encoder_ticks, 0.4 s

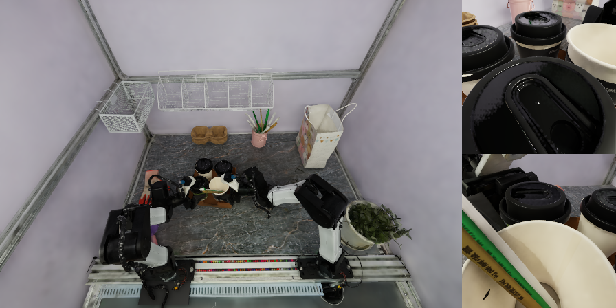R joints 42 114 55 37 -35 -15, 303 103 93, 17 93 -32, 98 -18 3, 77. L joints 8 84 19 31 53 30, 312 210 80, 60 -73 -34, -77 -64 0, 76. Camera -117 50 866, 63 1 -77, -1 -100 -2
2530,3345,2668,2464,1649,1875,77,2138,3007,2262,2396,2647,2392,76

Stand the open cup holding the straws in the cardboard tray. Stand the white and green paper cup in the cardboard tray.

2528,3360,2650,2474,1645,1878,75,2140,3022,2248,2422,2643,2392,75
